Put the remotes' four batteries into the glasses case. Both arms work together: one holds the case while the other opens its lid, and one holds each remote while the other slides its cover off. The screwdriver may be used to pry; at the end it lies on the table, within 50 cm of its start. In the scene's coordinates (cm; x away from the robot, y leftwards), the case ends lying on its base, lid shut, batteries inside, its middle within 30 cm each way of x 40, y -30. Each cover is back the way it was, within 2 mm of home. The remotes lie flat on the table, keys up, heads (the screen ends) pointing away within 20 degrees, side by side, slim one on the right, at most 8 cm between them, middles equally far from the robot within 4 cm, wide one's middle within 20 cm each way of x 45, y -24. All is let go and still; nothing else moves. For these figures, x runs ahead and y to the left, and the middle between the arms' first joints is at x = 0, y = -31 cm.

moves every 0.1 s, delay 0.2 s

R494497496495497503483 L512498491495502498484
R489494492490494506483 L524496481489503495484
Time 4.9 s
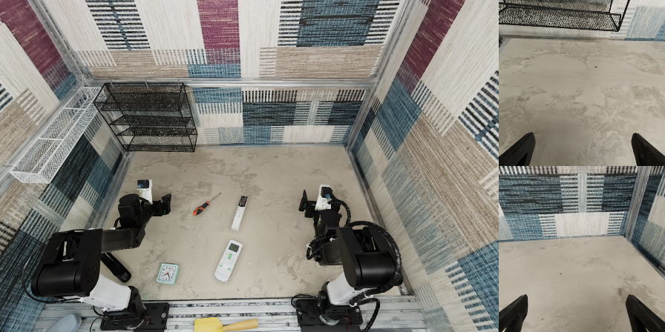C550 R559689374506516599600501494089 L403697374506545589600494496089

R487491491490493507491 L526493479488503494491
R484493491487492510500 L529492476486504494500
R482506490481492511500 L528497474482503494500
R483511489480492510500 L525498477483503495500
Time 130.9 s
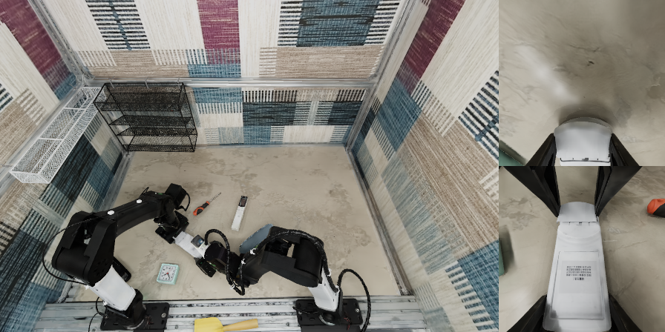C550 R448718325430558543553501585055 L427713340501600498555501584049

hold
hold
L502501502
L502501503
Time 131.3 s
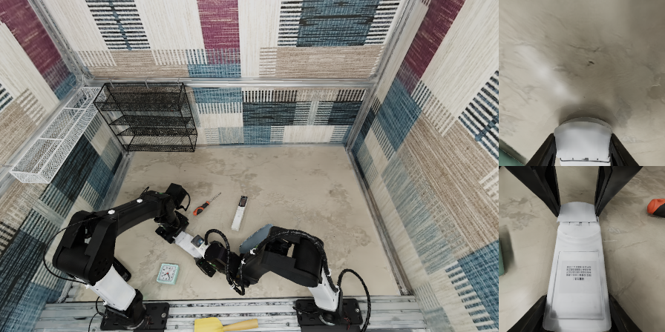C550 R448718325430558543553501585055 L427713340501600498555501584049

L502501503
L502501503
L502501503
L502501503
L502501502
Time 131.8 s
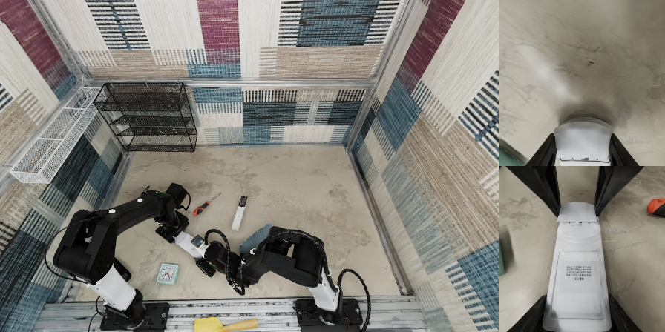C550 R448718325430558543553501585055 L427713340501600497555502584049

L502501502
L502501502
L502501502
L502501503
L503501504
L503501504
L503501503
L502501503
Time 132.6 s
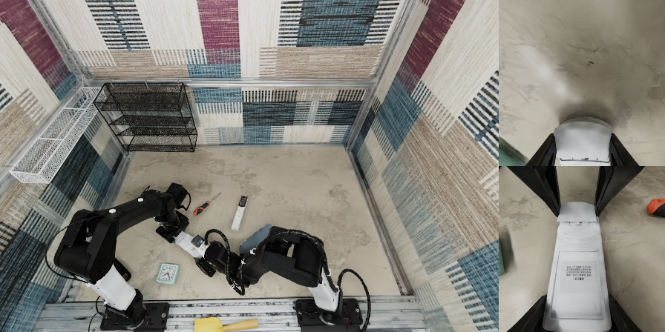C550 R448718325430558543553501585055 L427713340500600496555503584049

L502501503
L503501503
L502501503
L502501503
L502501503
L503501503
L503501503
L503501503
L503501503
L502501503
L502501503
L503501503
L503501503
L502501503
L502501503
L502501503
L502501503
L503501503
L503501503
L502501503
L502501503
L502501503
L502501503
L503501503
L502501503
L502501503
L502501503
L502501503
L502501503
L502501503
L502501503
L503501503
L502501503
L502501503
L502501503
L502501503
L502501504
L502501503
L504501502
L506501501
L508501500
L509501498
L512501498
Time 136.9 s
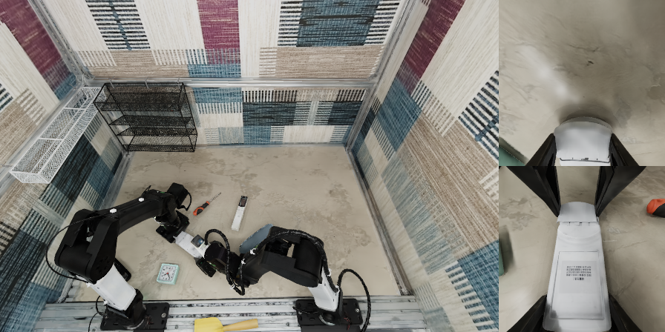C550 R448718325430558543553501585055 L427713340498600497555503584049

L515501497500501496500
L517501495499501494500
L519501493498501492500
L520501493497501491500
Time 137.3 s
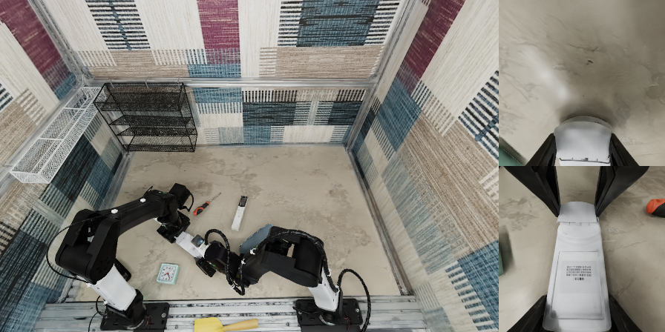C550 R448718325431558543553501585055 L427713340496600498554504584049

L522501491497501490500
L525501490496502489500
L525501489496502488500
L525501489496502488500
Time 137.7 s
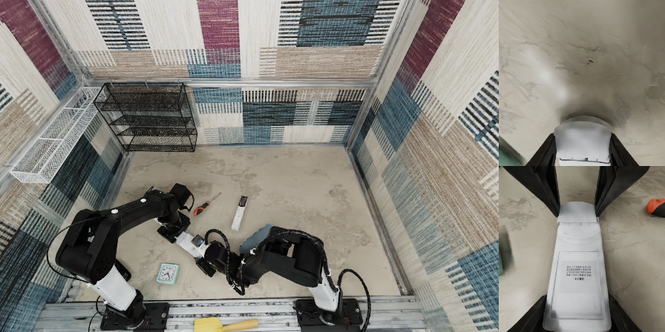C550 R448718325431558543554501584055 L427713340495600498553504585049

L525501489496502488500
L525501489496503488500
L525501489496503488500
L525501489496503488500
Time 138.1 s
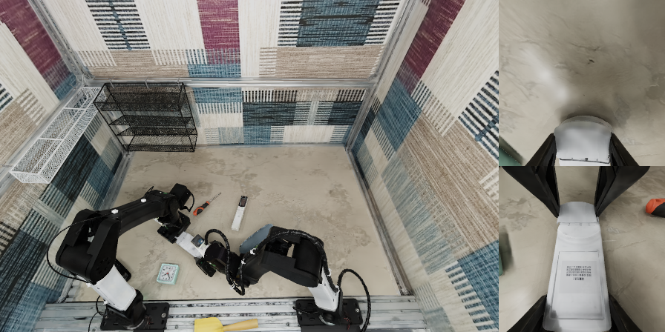C550 R448718325431558543554501584055 L427713340495600498553504585049

L525501489496503488500
L525501489496503488500
L525501489496503488500
L517499493497504490500
L511496496498504492500
L511496496498504492500
L506494499499504493500
L503493501499503494500
L500492503500503495500
L499491504501503496500
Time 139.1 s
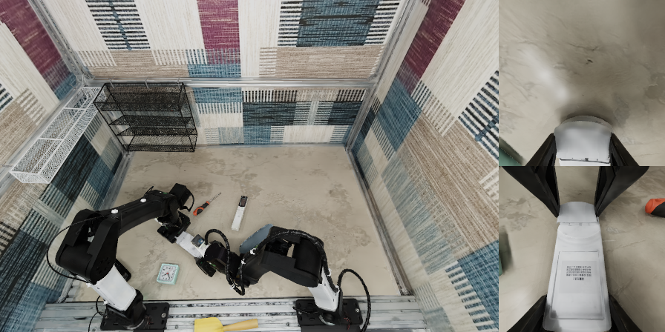C550 R448718326431558544554501584055 L427713340497600498554503584049

L498492504501502496500
L495493505501501497500
L493494505
L491494506
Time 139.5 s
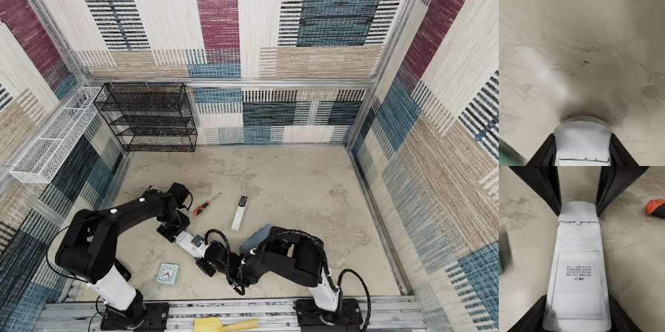C550 R448718326431558544553500585055 L427712341500600498555502583049

L492495506
L494495505
L496494504
L497494503
